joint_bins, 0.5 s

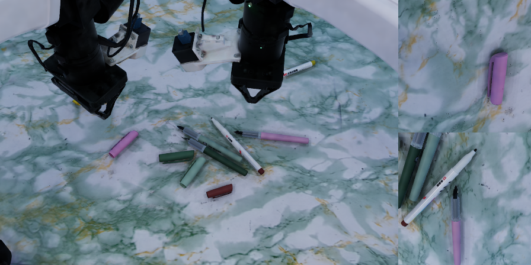R joints 42 121 112 -81 0 -47, 308 -33 124, 0 0 -100, 100 -4 0, 31. L joints -20 94 70 -65 0 13, 272 200 98, 0 0 -100, -56 -83 0, 40. Camera -109 9 707, 49 5 -87, 10 -100 0

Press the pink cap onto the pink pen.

128 128 128 128 128 128 81 107 137 109 157 127 111 104
